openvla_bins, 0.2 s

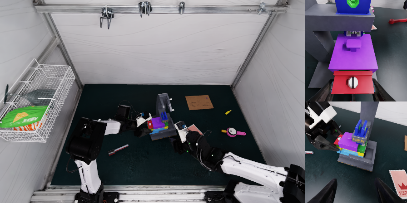R 120 179 814, -45 -22 86, 85 -39 35, 65. L -21 147 932, 85 16 50, 22 75 -62, 66. Camera 877, 1 -64 -77

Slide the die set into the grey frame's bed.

128 128 128 128 128 128 176 132 128 128 128 128 128 142
